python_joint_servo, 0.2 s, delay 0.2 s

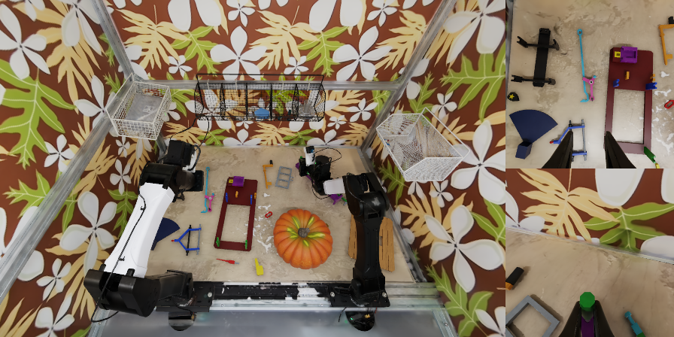R joints 10 131 72 39 -7 -3, 586 -184 68, 89 28 -35, 29 -96 -1, 11. L joints -8 74 82 -66 -4 -7, 309 273 270, 52 0 -86, 0 -100 0, 30. Camera -118 66 881, 63 0 -78, 0 -100 0
right.servo_j([0.170, 2.282, 1.258, 0.675, -0.122, -0.045])
right.gripper.move(0.011)
left.servo_j([-0.140, 1.292, 1.423, -1.147, -0.069, -0.127])
left.gripper.move(0.030)

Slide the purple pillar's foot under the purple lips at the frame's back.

right.servo_j([0.170, 2.237, 1.246, 0.652, -0.093, -0.040])
right.gripper.move(0.000)
